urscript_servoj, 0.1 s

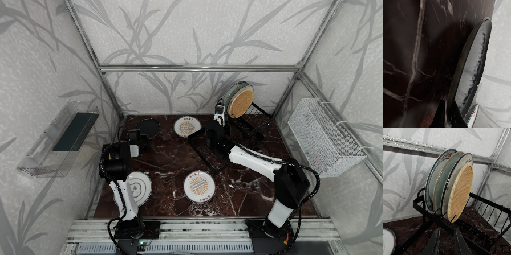R joints 43 102 76 14 68 0, 438 -110 307, 90 -43 -7, -41 -89 19, 18. L joints 8 119 59 20 9 -82, 508 350 27, 78 -5 -63, 62 -5 78, 7. Camera -115 58 897, 64 0 -77, -1 -100 0
servoj([0.7555, 1.7723, 1.3198, 0.2489, 1.1922, 0.0008]) # right
rq_move(207) # right
servoj([0.1433, 2.0691, 1.0352, 0.3524, 0.1524, -1.4370]) # left
rq_move(237) # left

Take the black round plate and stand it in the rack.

servoj([0.9334, 1.6210, 1.2159, 0.1338, 1.2232, -0.3792]) # right
rq_move(205) # right
servoj([0.1350, 1.7572, 0.9714, 0.1699, 0.2673, -1.2968]) # left
rq_move(255) # left
